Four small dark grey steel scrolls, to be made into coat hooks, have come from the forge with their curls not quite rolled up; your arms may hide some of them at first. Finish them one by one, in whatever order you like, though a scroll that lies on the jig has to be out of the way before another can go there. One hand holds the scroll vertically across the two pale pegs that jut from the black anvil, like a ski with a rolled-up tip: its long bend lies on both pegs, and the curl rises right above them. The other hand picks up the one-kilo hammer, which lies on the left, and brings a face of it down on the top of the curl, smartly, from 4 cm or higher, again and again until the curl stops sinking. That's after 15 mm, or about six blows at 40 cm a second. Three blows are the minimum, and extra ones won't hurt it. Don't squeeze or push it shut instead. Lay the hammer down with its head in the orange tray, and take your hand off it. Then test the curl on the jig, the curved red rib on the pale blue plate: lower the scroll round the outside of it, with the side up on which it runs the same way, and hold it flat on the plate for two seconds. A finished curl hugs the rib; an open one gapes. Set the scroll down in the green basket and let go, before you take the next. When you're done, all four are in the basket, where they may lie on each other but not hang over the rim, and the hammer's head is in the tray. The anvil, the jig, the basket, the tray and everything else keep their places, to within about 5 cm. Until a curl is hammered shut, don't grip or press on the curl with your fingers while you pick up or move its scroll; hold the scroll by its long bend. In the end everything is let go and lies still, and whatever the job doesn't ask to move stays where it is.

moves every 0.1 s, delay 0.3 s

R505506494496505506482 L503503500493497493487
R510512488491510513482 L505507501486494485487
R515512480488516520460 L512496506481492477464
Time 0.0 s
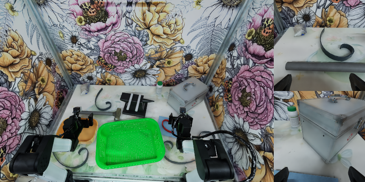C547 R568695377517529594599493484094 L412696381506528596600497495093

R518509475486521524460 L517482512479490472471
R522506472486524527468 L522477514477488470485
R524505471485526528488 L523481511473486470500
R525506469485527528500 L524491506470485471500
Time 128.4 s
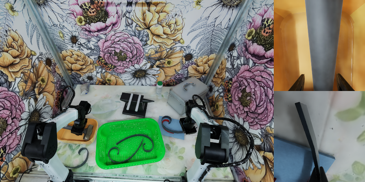C547 R574711352502600501516500401004 L403713357467594504512499599051

R500507502 L518452489496500495500
R501506503 L520446483494502493500
R502507505502498499497 L515455467490506489479
R503508507503496499497 L511466454486509485479
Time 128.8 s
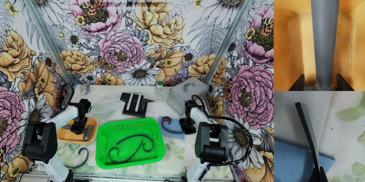C547 R574713352502600499516498401004 L405705357469595501512502599051

R504509507502494499497 L503483436482514480488
R506510507502493498497 L495494428481516476500
R506508506501494499497 L489503421484519472500
R506507504501495499497 L488505421488521468500
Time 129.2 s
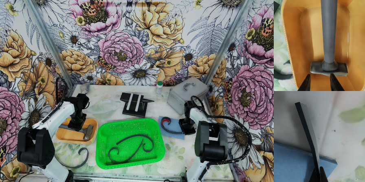C547 R574715353502600499517499401004 L408693349481598495519508598031

R504504501500497499497 L486506429496521467500
R503504499 L484506436503519467500
R503504498 L483510450507514473500
R504504498 L483514461509510479500
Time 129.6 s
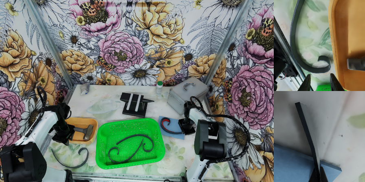C547 R575717354503600501521500402004 L399695325507598482531515594031

R504504498 L492515475507506485500
R503504498 L498515483503501490500
R503504498 L503510493502501494500
R503504498 L504506499501501496500
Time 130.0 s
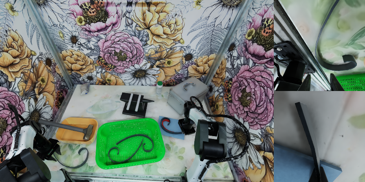C547 R575717354503600501521500402004 L390699309529595486534504594031

R503503498 L503503502502501498500
R502503497 L503502502
R502503497 L504501501
R502503497 L504501501
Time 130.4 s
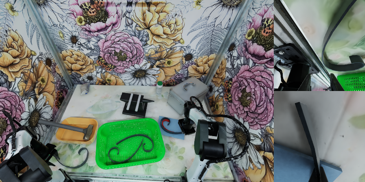C547 R575717354502600501522500402004 L390701307531594486536502593031

R502503497 L504501500
R502503497 L503500500
R502503497
R502503497
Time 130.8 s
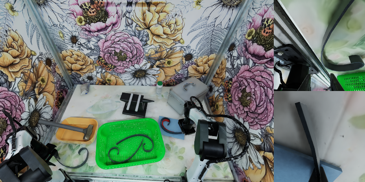C547 R575717354502600501522500402004 L391702307532594487536501593031

R502503497
R502503497
R502503497
R502503497
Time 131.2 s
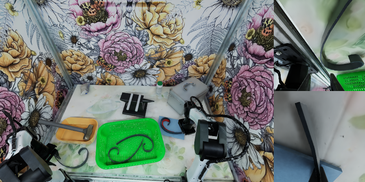C547 R575717354502600501522500402004 L391702307533593487536500593031

R502503497
R502503497
R502503497
R502503497
R502503497
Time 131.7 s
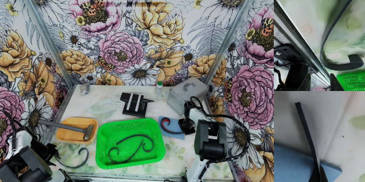C547 R575717354502600501522500402004 L391702307533593487536500593031

R502503497
R502503497
R502503497
R502503497
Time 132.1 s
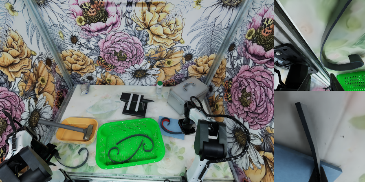C547 R575717354502600501522500402004 L391702307533593487536500593031

R502503497
R502503497
R502503497
R503503496
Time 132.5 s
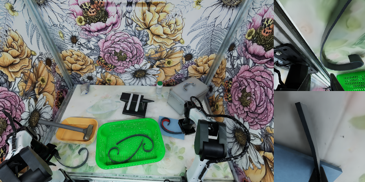C547 R575717354502600501522500403004 L391702307533594487536500593031

R503502496498499500497
R504502495
R504502496
R505502496
R504502496
R503502496
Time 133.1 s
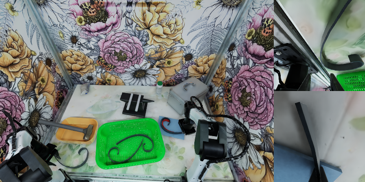C547 R575717354502600501524501403004 L391702307533594487536500593031

R503502496
R503502496
R502502496
R502502496
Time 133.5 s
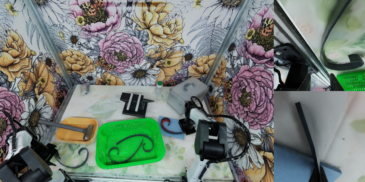C547 R576717354502600501525501403004 L391702307533593487536500593031

R502502496
R502502496
R502502496
R502502496
R502502496
R502502496
R502502496
R502502496
R502502496
R502502496
R502502496
R502502496
R502502496
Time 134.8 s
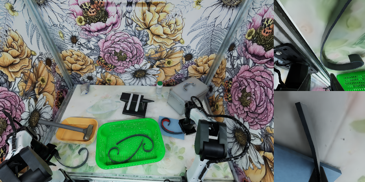C547 R576717354502600501525501403004 L391702307533593487536500593031

R502502496
R502502496
R502502496
R502502496
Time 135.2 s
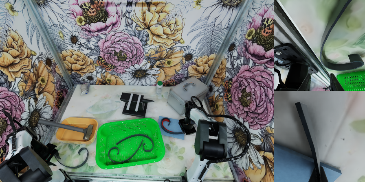C547 R576717354502600501525501403004 L391702307533593487536500593031

R502502496
R502502496
R502502496
R502502496
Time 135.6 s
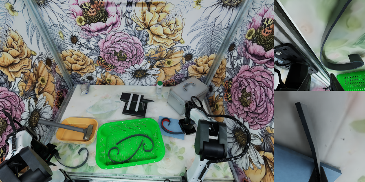C547 R576717354502600501525501403004 L391702307533593487536500593031

R501496497
R500490497499502501497
R500478495
R500466493497502501497
R498444493497503501497
R495424494498502502497
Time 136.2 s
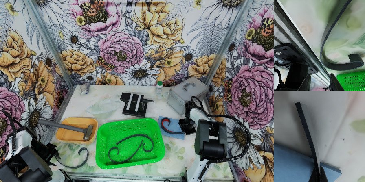C547 R576717354502600500525500403004 L391702307533593487536500593031

R488414494501502502497
R481410493504503502497
R462425487506502502497
R445441481506501503497
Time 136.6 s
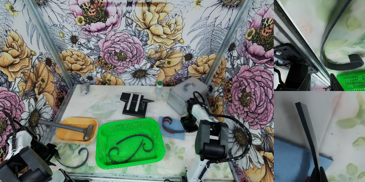C547 R577705353503600495524494403004 L391702307533593487536500593031

R427460472505499504497
R419471469505499505497
R418479465505500506497
R418482465504501506497
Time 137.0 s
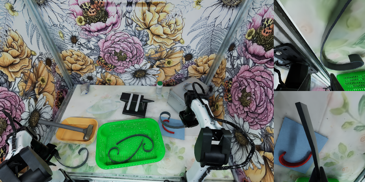C547 R566689350506600497529496404004 L391702307533593487536500593031

R419482466505501506497
R419482466504501507497
R420483465504500507497
R421483465503500507497
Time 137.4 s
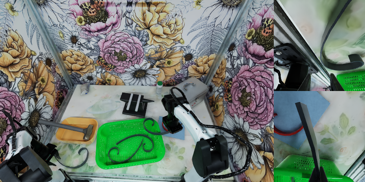C547 R540689340507600497540495408004 L391702307533593487536500593031

R418483468503499508497
R414483473503499509497
R418490479504499512497
R424496483505499513497
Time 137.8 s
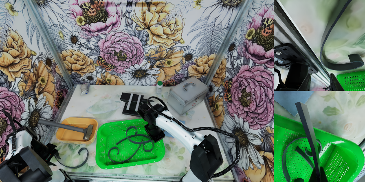C547 R516689329508600499550495414004 L391702307533593487536500593031

R444512490504500513497
R456524496504501513497
R471532499503502512497
R481536497502503509497
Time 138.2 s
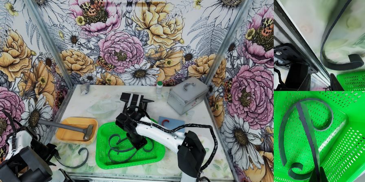C547 R496694323507600501558497418004 L391702307533593487536500593031

R485528498501503508497
R485518498501503508497
R485506498501503508497
R493504495499503504497
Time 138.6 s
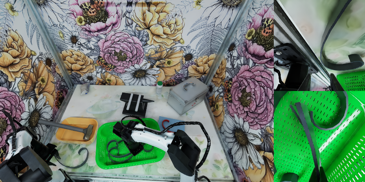C547 R495710322508600500558496419004 L391702307533593487536500593031

R496501494499503501497
R497500493499503501497
R497500494499503501497
R497500494499503501497
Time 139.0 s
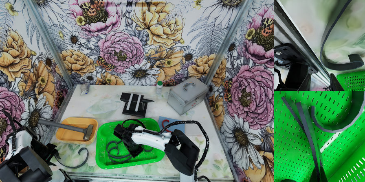C547 R493712323503600502558500419004 L391702307533593487536500593031

R497500494499503501497
R497500494499503501497
R497500493499503501497
R497500494499503501497
R498500494499503501497
R497500493499503501497
R497500494499503501497
R497500494499503501497
R497500494499503501497
R497500494499503501521
R497500494499503501521
R497499494499503501516
R494494496500503502500
R493492497500502503500
R495493499
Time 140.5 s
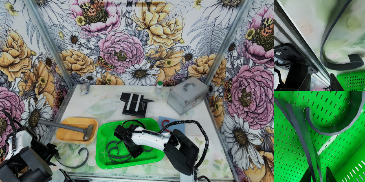C547 R494714322505600501557498418023 L391702307533593487536500593031

R497488499499500502500
R499483499499500501500
R502469498499500500500 L499508503501499501500
R504459497499500499500 L497515506503498503500
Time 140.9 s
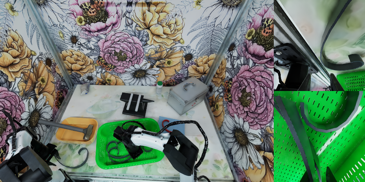C547 R493714321504600500556498417023 L391702307533593487536500593031

R506445496499500499505 L500524506503498503500
R508437496499499498505 L501529507504498503500
R508442496499499498500 L504531505503499503500
R508451496499499498500 L505530505503499502500
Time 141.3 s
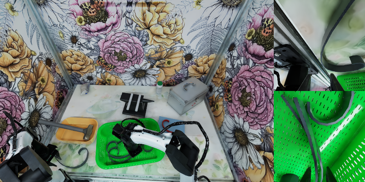C547 R492705321503600500556499417025 L392705307533593487535501594031

R509471495 L505525505503499502500
R508485496499499498500 L504521505503499501500
R508493496 L504515503502499500500
R506495498 L505511501501499499500
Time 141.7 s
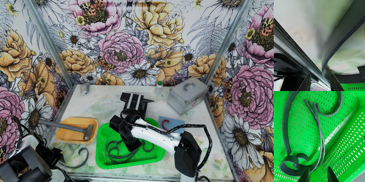C547 R490689322501600502556501417027 L395714305533593486536501593031

R505495498 L503507502
R504495499 L502504503
R504495499 L501503504
R504496499 L501503504
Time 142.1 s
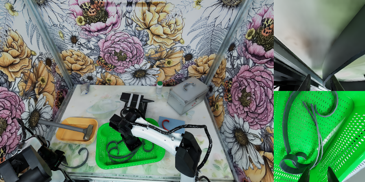C547 R491689322503600501556499417027 L397717304533593486536501593031

R503496500 L501502503
R501497500 L501502503
L501502502
L501502502
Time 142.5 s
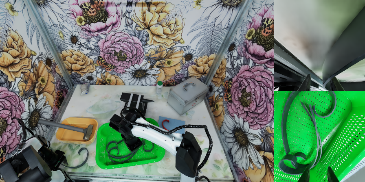C547 R492688321503600501556499417027 L396718304533593487536501593031

hold
hold
hold
hold
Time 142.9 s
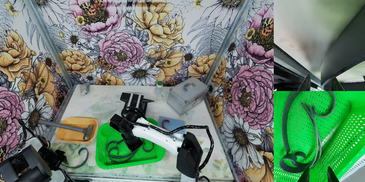C547 R492687321503600501556499417027 L397718305534593487535500594031

hold
L500500499499500500469
L500500499499500500469
L500500499500500500488
hold
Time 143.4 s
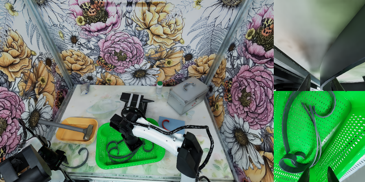C547 R492687321503600501556499417027 L397718305534593487535500594012

hold
hold
R488498507501497510500 L503492497499504499497
R476495512502494520500 L507485495499507497497
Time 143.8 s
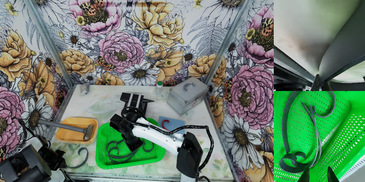C547 R492687321503600501556499417027 L397718305534593487534500594004

R469489519503490531500 L509472495501511497497
R469482524505489538500 L510459497504513498497
R470476527508487541500 L509445502510515501497
R469472527510486543500 L511437503514516502497
R469470526513484542500 L519435505517518500497
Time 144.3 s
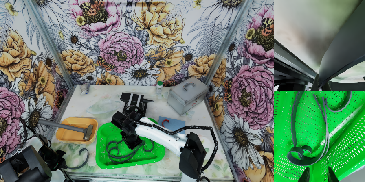C547 R488686326482598503559513420027 L398714304533593485541499591004

R471467526516483542500 L526435506519519497497
R473463525519482541500 L537441510522521491497
R476459524522481540500 L543445513524521488497
R478455522526481539500 L549450517525523485497
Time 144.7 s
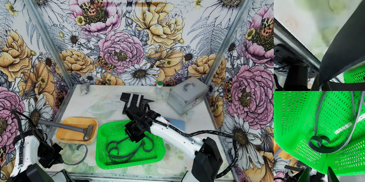C547 R484681334449586509556541428027 L400696308525597497557488581004

R481453519529480538500 L553452520526524483497
R485452516532480537500 L555454522526525481497
R488450514534480536500 L555456523526525480497
R491449510537480534500 L555457524527525480497
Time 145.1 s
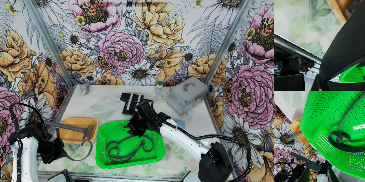C547 R482674341424563514547569444027 L411683313534594511573467560004

R494448506540481532500 L555456527529526480497
R497449501542481530500 L555456529531527479497
R500450497544482528500 L556455530532527477497
R502453494546482526500 L556456530531528475497
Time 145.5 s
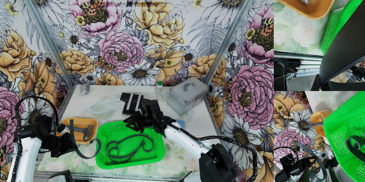C547 R481667347408537516531590470027 L426675316551585514579447532004

R504459491546483524500 L556456530531528474497
R505468488546484521500 L556457528531529472497
R507475486546485518500 L556457525531530471497
R508478483547486516500 L554460521530531470497
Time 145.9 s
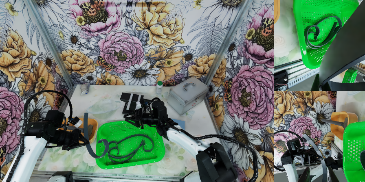C547 R482657348401510513511599506027 L441669321568572511573431499004

R508481481548487515500 L553463518528531469497
R508488480547488513500 L548468516525530469497
R507494480545490511500 L545472513522528470497
R503498483539492508500 L535476510518523474497
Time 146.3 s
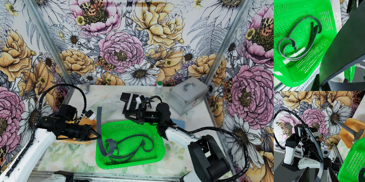C547 R483653348400494503495591542027 L456665326583556500553421468004

R499501485533494507500 L528477508514518477497
R494501488522495504500 L518476505511511482497
R491501490514496503500 L512475504508507487497
R493498491509497502500 L508473502507504488497
